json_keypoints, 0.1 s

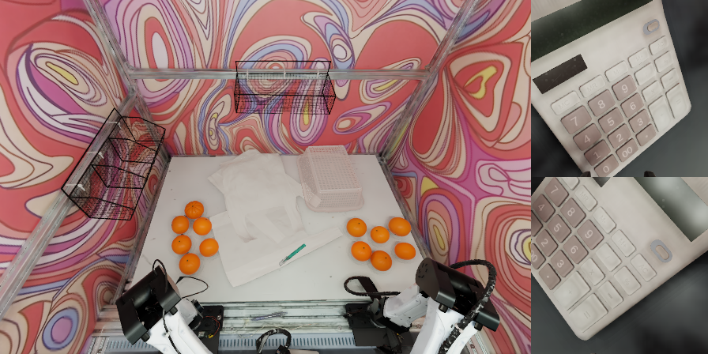R -194 -108 62, 7 44 -90, 68 -68 -28, 27. L -188 26 74, 2 -51 -86, -48 -76 44, 27. Camera -119 65 881, 63 -1 -77, -1 -100 0
{"right": {"points": [-202.0, -160.4, 170.0, -209.6, -91.8, 69.0, -177.8, -124.0, 55.8]}, "left": {"points": [-190.3, 86.6, 177.3, -199.3, 7.5, 84.4, -176.7, 43.5, 63.6]}}

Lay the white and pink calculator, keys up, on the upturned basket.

{"right": {"points": [-208.0, -151.2, 176.5, -217.0, -75.4, 80.9, -186.6, -107.9, 64.2]}, "left": {"points": [-187.9, 87.8, 179.6, -195.7, 8.9, 86.5, -175.5, 46.4, 65.2]}}
